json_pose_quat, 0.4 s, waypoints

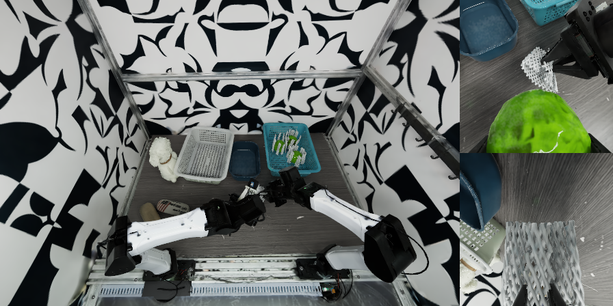R 275 -88 119, 33 57 -75, -80 -25 -55, 18. L 185 -8 215, 61 -35 -71, -50 -86 -1, 69. Camera -127 63 907, 63 0 -78, -1 -100 0
{"right": {"position": [0.275, -0.088, 0.119], "rotation": [0.353, -0.791, 0.500, 0.013], "gripper": 0.018}, "left": {"position": [0.185, -0.008, 0.215], "rotation": [0.095, 0.892, -0.242, 0.371], "gripper": 0.069}}

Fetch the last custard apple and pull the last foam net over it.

{"right": {"rotation": [0.354, -0.790, 0.500, 0.014], "gripper": 0.013}, "left": {"position": [0.201, -0.009, 0.186], "rotation": [0.189, 0.877, -0.220, 0.382], "gripper": 0.059}}
